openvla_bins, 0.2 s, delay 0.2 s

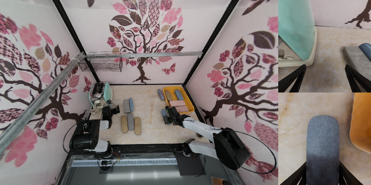R 271 256 792, -8 27 96, 98 -15 12, 61. L -263 144 834, -3 -41 91, 100 -7 0, 94. Camera 801, -1 -64 -77

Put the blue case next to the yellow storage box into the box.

130 103 110 128 127 129 55 128 128 128 128 128 128 254
